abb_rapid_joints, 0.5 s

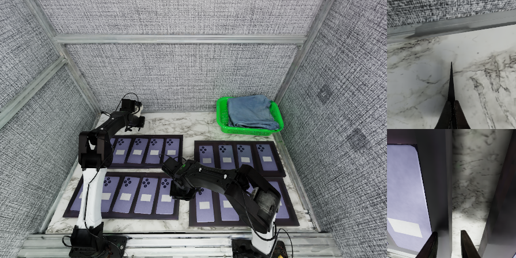R joints 53 110 70 -43 -12 54, 188 10 33, -9 20 -98, 0 -98 -20, 27. L joints 0 150 125 -30 4 6, 636 288 27, 58 -7 -81, -13 -99 -1, 5. Camera -47 -58 800, 64 2 -77, 3 -100 0
T_ROB_R: MoveAbsJ [53.5,110.5,70.4,-43.4,-11.6,54.0], vmax, fine, tool0;
T_ROB_R: g_MoveTo 27.2;
T_ROB_L: MoveAbsJ [-0.2,149.7,125.3,-30.0,4.2,6.0], vmax, fine, tool0;
T_ROB_L: g_MoveTo 5.3;

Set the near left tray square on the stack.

T_ROB_R: g_MoveTo 28.0;
T_ROB_L: MoveAbsJ [-0.2,150.8,124.4,-28.3,4.2,6.0], vmax, fine, tool0;
T_ROB_L: g_MoveTo 28.4;
